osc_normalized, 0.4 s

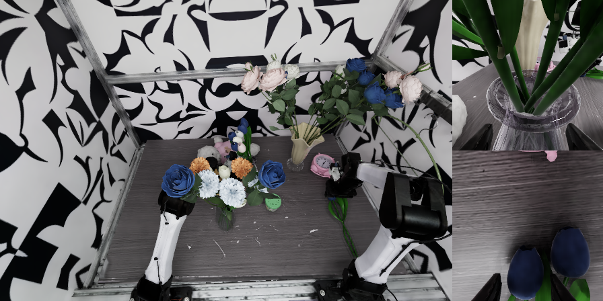R 345 -388 31, 16 -1 -99, -9 -100 -1, 42. L 473 -30 96, 24 -97 -2, -97 -24 2, 66. Camera -75 68 824, 67 0 -74, -4 -100 -3

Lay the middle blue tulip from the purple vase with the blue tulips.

[0.080, 0.234, 0.396, 0.021, -0.318, 0.211, 0.10, 0.000, 0.000, 0.000, 0.000, 0.000, 0.000, -0.36]
